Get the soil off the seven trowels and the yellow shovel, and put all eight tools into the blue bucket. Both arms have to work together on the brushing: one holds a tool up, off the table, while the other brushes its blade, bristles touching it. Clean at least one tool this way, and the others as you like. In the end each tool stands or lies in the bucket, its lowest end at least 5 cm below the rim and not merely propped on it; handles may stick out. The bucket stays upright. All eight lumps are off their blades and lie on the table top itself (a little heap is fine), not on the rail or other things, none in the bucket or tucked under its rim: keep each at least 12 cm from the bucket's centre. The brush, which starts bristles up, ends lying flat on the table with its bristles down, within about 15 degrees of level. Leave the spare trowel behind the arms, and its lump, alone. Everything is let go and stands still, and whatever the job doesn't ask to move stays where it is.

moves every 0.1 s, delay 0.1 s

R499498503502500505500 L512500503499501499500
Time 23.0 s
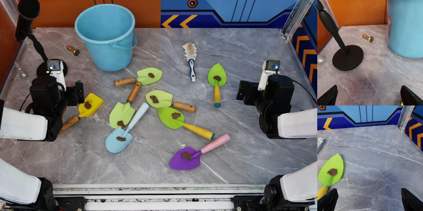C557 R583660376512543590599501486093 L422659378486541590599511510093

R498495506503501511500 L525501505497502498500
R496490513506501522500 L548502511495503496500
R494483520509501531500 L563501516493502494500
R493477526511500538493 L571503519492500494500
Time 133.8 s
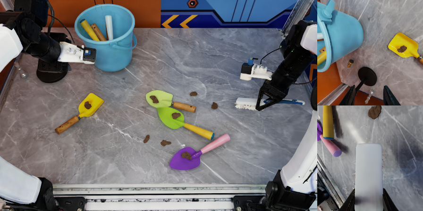C557 R580661354464590475551541576032 L433637372516587546501546411044

L496535465491476462505
L496533467492475462506
L496532467493475462500
L496530468495474463505
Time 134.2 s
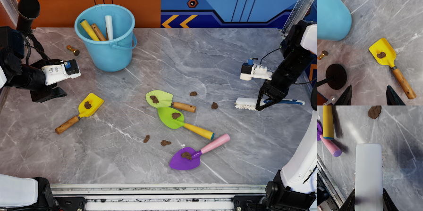C557 R580661354464590475551541576032 L427649359531584545540531414052

L496528469496474463500
L497526471497473464500
L497524473498473465500
L499518479500478470500
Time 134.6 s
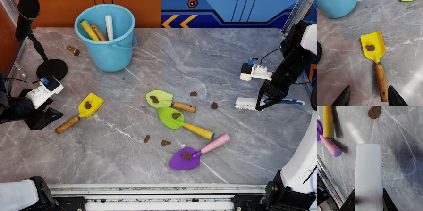C557 R580661354464590475551541576032 L421660347540575552572509432055

L501512485502483475500
L506504494503491482500
L509500499503497488500
L510498501502500491500
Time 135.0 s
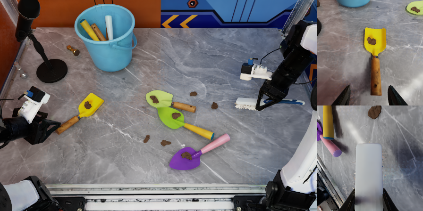C557 R580661354464590475551541576032 L419663344542568560583498444055

L509499500501501493500
L509500498500501493500
L509501498500501493500
L508502498499501494500
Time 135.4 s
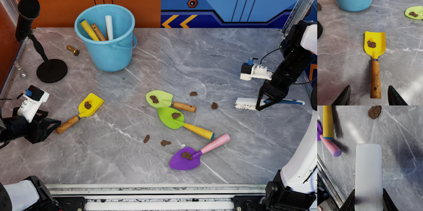C557 R580661354464590475551541576032 L420662344544566561583497444055

L506503498499500496500
L503503498
L502502499
hold
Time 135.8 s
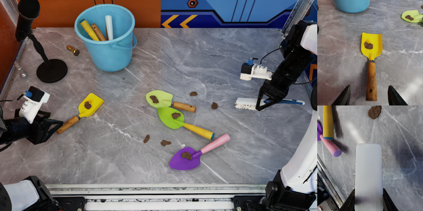C557 R580661354464590475551541576032 L422662344546565561583493444055

hold
hold
L502510501499500500500
L505519501498499500500
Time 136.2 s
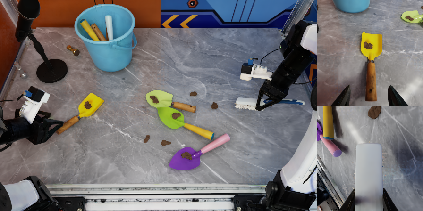C557 R580661354464590475551541576032 L422663344546564561583493444055

L508529502
L507534504498498501500
L502528508500498503500
L497520510501497504500
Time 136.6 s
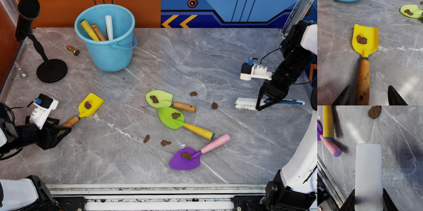C557 R580661354464590475551541576032 L427674342550565557582485444055

L493511511503498505500
L493508510503498505500
L495507506502498505500
L496506504501499504500
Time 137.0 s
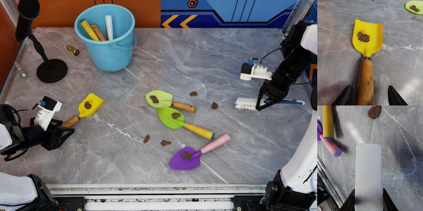C557 R580661354464590475551541576032 L426676344549565559583488445055

L496505503500499504500
L496504503500499504500
L496503502500499504500
L496503501500499503500
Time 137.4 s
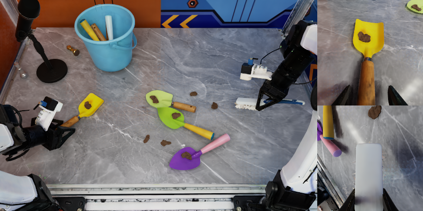C557 R580661354464590475551541576032 L426677345548564559583489445055

L496503500499499503500
L497503500499499503500
L497503500499499503500
L498502500
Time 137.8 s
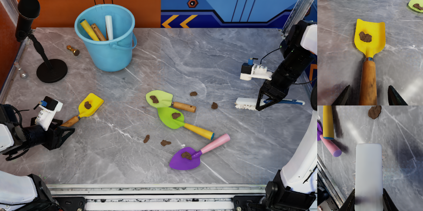C557 R580661354464590475551541576032 L426677345547565559583490445055

hold
hold
hold
hold
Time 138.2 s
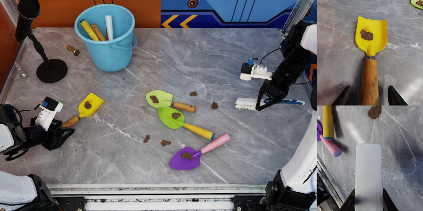C557 R580661354464590475551541576032 L425678345546566559583491446055

hold
R490498499501499499490 L500499500500500500460
R479496497502498498490 L500499500500500500460
R457491494505497496490 L500499500500500500465
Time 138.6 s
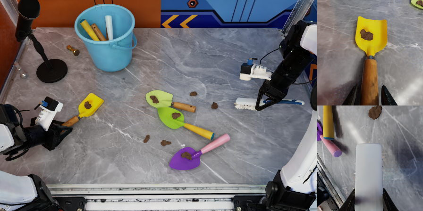C557 R578662353465590473550542576032 L425678345546566559583491446022

R441484493509497494490 L500499500500500500479
R431478496513499494490 L500493500500500500479
R429478499515502495490 L500486500500500500479
R429484501514508497490 L501468501
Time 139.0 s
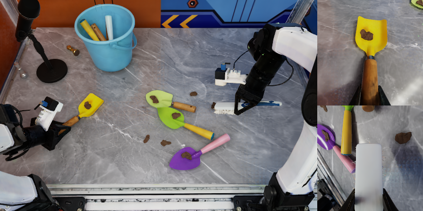C557 R556658349473593476544534583032 L425677344545567559584491446022

R429488503512512499490 L501452502
R427492506512513500490 L508452503500503499490
R426493508513513501490 L518463500497505499490
R425494510515510500490 L539491493493509499490
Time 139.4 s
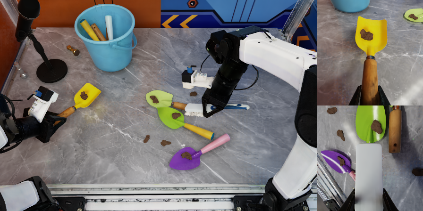C557 R532657345475596484547526584032 L427663346545565561582496443022

R425495514517508499490 L553508491491512500490
R428496519518506499490 L561515493494513502490
R433500521517506499490 L562519496496512503490
R452499521515507500490 L544513503500507502490
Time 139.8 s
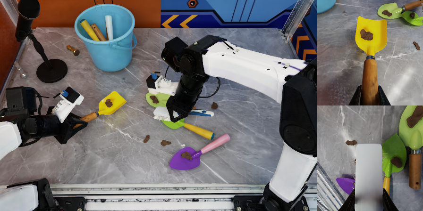C557 R508658342478597493546517587032 L449667340556571543568490427022

R467496521513507501490 L526506511503501501490
R483493520511507501490 L507499516504496500490
R490491521510506502490 L502496515505496500490
R493492519508504502490 L500496511504498500490
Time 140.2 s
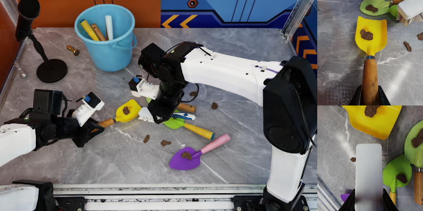C557 R501659343479598499549511586032 L455670341556572541567491426022

R494493518508503502490 L500496509503499500490
R493493517507503502490 L500497507
R493493516507502502490 L500497507
R494493514506502503490 L500497506
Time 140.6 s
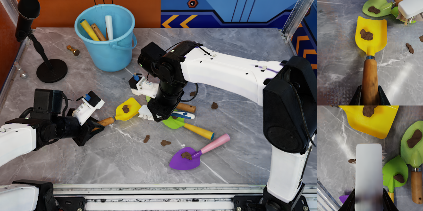C557 R501658345479598502551509586032 L455670342555572542567491426022

R496496509504501502490 L500496505
R498498505 L500496504
R499498502 L500497503
L500497503
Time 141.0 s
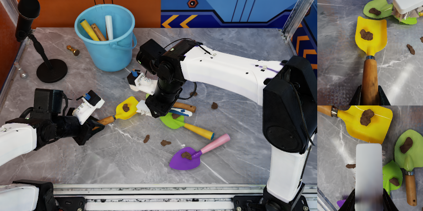C557 R500657347478597506551507586032 L455669342555572543567492426022

L500498502
L500498502
L501498502
L500498502
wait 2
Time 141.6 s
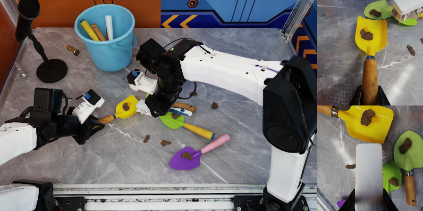C557 R499657347478597506551507586032 L455669343555571543567493426022

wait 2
R492506504499500498490
R484513508498499496490
R479521510498499495490
R481529508497500493490
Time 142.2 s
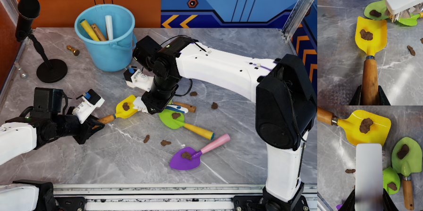C557 R495659352478597506551506586032 L455669343555571543567493426022

R487527501497500494490
R491521500498500496490
R497512498499500497490
R500507499 L502498500
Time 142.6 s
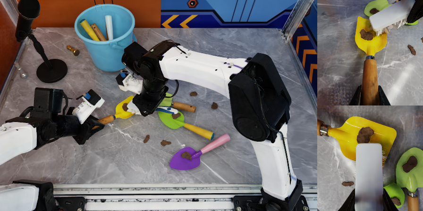C557 R491665353481598504551506586032 L455669343555572543567492427022

R500507498 L502498500
R501507497 L501498500
R501507497 L501498500
R501507497 L501498500
R496506500 L501498500
